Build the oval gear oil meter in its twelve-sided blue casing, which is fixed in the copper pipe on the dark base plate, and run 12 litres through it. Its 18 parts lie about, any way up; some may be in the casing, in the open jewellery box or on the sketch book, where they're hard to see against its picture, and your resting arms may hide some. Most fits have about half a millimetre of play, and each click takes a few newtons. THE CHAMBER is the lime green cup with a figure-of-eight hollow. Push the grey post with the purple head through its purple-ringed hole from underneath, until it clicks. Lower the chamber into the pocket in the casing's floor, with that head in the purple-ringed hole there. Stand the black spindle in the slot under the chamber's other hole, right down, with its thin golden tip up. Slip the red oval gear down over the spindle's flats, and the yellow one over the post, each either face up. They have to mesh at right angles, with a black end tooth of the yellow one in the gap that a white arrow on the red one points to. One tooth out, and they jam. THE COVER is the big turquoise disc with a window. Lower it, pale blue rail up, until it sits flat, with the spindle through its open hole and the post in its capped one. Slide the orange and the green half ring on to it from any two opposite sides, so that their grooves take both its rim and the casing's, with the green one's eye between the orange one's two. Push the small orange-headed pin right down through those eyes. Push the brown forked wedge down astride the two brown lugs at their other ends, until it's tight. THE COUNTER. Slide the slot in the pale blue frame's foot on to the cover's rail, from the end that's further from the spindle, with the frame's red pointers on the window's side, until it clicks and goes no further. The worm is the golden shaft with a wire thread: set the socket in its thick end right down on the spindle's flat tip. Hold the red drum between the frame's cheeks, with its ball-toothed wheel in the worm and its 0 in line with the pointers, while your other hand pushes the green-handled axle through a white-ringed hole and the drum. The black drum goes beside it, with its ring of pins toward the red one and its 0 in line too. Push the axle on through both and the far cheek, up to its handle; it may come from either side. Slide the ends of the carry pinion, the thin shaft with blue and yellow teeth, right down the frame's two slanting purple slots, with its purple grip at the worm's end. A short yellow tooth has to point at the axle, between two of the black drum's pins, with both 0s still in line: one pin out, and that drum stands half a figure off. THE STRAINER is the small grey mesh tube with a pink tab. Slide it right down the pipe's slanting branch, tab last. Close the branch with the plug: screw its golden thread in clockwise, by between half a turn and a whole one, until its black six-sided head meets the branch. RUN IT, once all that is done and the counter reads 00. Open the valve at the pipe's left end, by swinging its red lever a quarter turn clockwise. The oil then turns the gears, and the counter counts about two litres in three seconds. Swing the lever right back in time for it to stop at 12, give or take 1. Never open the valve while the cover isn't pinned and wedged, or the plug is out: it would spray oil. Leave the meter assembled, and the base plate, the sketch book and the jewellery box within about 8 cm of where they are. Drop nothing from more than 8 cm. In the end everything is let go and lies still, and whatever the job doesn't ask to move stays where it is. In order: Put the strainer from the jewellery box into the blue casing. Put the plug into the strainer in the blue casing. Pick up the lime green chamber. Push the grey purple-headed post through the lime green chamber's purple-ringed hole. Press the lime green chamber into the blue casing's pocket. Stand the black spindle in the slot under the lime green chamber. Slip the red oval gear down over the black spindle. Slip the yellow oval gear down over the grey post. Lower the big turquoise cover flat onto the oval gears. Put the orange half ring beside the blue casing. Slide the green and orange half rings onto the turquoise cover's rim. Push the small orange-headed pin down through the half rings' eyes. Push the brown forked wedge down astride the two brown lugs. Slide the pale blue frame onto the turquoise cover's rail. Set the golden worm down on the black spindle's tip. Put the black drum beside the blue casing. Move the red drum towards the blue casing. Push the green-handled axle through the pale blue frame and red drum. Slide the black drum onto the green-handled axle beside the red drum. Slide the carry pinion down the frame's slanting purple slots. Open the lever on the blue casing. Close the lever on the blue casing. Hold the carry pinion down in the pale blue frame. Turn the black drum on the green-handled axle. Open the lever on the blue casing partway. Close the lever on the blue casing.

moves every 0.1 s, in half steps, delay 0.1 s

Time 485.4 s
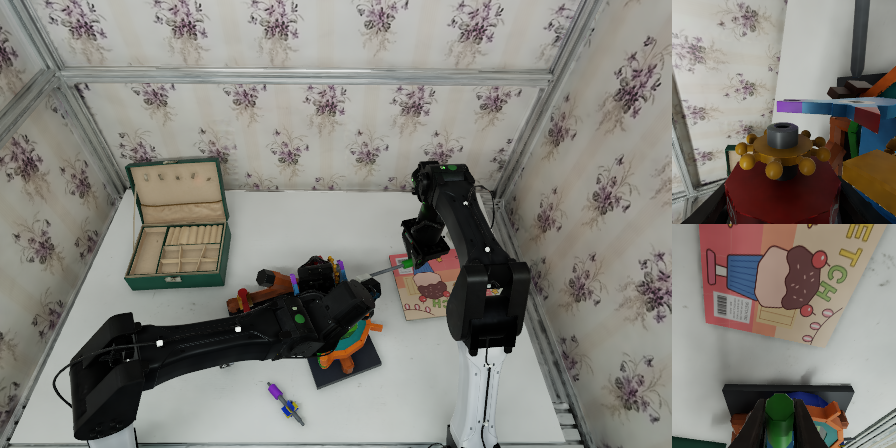C550 R545685376491600497534500406017 L492673361496543590515590458069

L500542497
L498536497
L495534497
L496536495
